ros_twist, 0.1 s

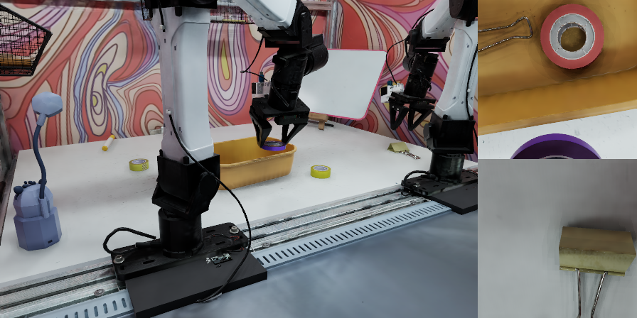R 213 -417 83, 12 10 -99, -13 -98 -12, 57. L 167 42 111, 34 -2 -94, -6 -100 0, 52. Camera -461 437 320, 85 -42 -32, -45 -89 0

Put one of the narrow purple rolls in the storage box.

right_twist: {linear: {x: 0.000, y: 0.000, z: 0.000}, angular: {x: 0.00, y: 0.00, z: 0.00}}
right_gripper: {position: 0.056}
left_twist: {linear: {x: 0.237, y: 0.027, z: -0.028}, angular: {x: 0.03, y: 0.04, z: -0.06}}
left_gripper: {position: 0.042}
